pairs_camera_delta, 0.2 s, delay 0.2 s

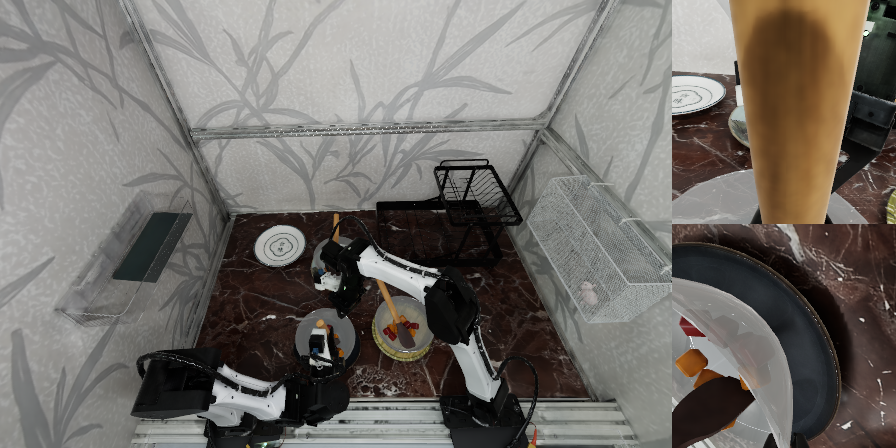R 17 262 855, -19 82 53, 60 -34 73, 6. L -22 282 764, 10 -70 71, 98 -3 -17, 17. Camera 904, -4 -66 -75

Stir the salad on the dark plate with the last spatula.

R: position x=+0 y=+0 z=+0 rotation rx=-0.1 ry=+0.1 rz=+0.1 grip=-5 | L: position x=-23 y=+4 z=-3 rotation rx=+2.4 ry=-13.1 rz=+14.1 grip=-17
